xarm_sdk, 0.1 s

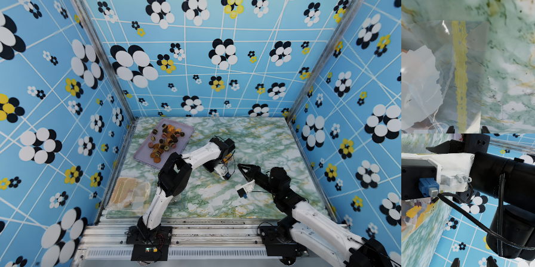R 255 -122 175, 70 67 -24, 2 32 95, 23. L 322 23 53, 17 20 -97, -75 66 0, 23. Camera -117 67 886, 63 0 -77, 0 -100 -1
right.set_servo_cartesian([255.1, -122.0, 175.4, 104.4, 12.4, 137.2])
right.set_gripper_position(208)
left.set_servo_cartesian([321.6, 23.1, 53.4, 179.8, 15.0, -131.5])
left.set_gripper_position(206)

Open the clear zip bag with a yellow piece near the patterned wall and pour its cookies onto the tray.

right.set_servo_cartesian([255.1, -122.0, 175.5, 104.4, 12.4, 137.2])
right.set_gripper_position(207)
left.set_servo_cartesian([322.1, 25.2, 45.9, 179.5, 15.0, -131.6])
left.set_gripper_position(217)
